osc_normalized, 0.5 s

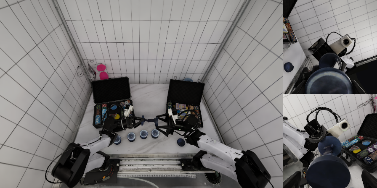R 186 -40 256, 16 99 3, 92 -14 -37, 92. L 199 57 256, 15 -98 13, -32 7 94, 61. Camera -122 66 892, 64 -1 -77, -1 -100 0

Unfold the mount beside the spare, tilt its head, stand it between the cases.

[-0.013, -0.125, -0.009, -0.007, 0.001, 0.008, -0.98, 0.005, -0.001, -0.007, 0.010, 0.014, -0.004, 0.56]
